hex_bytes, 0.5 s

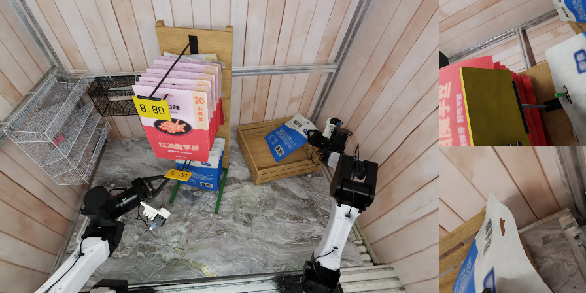R 436 734 722, -13 33 94, 87 49 -5, 36. L -172 557 360, 83 -8 56, -16 91 38, 2. Camera 858, -1 75 66, 100 1 0

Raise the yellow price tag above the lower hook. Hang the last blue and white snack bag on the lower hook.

8455E678A998992779C607F47807E279565089DFA9
